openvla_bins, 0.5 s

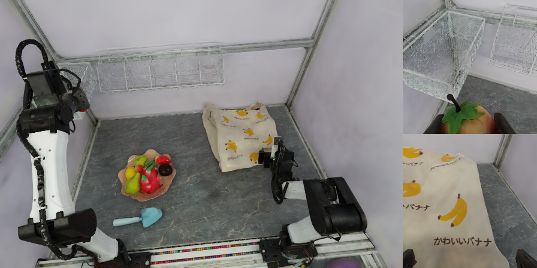R 330 75 926, 18 -50 84, 98 1 -21, 96. L -421 -122 669, -36 -36 86, 91 -33 24, 45. Camera 873, -3 -63 -78

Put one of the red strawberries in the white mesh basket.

128 128 128 128 128 128 254 128 128 129 128 129 129 104
